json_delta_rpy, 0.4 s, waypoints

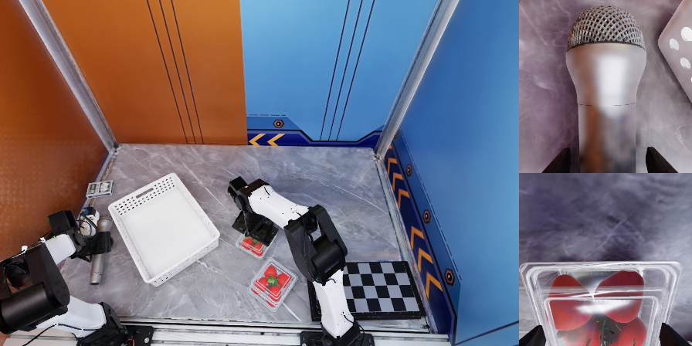R 303 -72 51, -1 -1 -100, -48 -88 1, 88. L 278 447 24, 47 9 -88, 20 -98 1, 58. Camera -141 -108 920, 64 3 -77, 3 -100 -1

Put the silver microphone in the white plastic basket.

{"right": {"position": {"x": -0.7, "y": -0.7, "z": 18.8}, "grip": 0.91}, "left": {"grip": 0.23}}
